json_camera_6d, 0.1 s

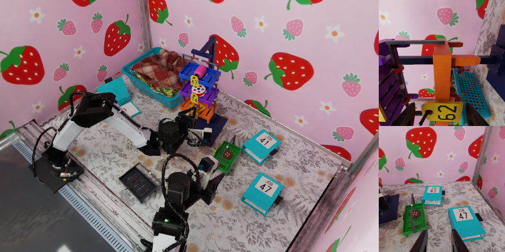R 87 147 924, 71 -41 57, 69 54 -48, 29. L 16 -43 1176, 48 -67 58, 0 65 76, 60. Camera 1025, -1 -65 -76
{"right": {"position": [0.087, 0.147, 0.924], "rotation": [0.115, -0.733, -0.670, 0.692, 0.543, -0.476], "gripper": 0.029}, "left": {"position": [0.016, -0.043, 1.176], "rotation": [0.879, 0.363, -0.308, -0.005, 0.652, 0.758], "gripper": 0.060}}

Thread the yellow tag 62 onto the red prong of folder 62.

{"right": {"position": [0.087, 0.147, 0.924], "rotation": [0.115, -0.734, -0.670, 0.692, 0.543, -0.476], "gripper": 0.030}, "left": {"position": [0.016, -0.043, 1.176], "rotation": [0.879, 0.363, -0.308, -0.005, 0.652, 0.758], "gripper": 0.055}}
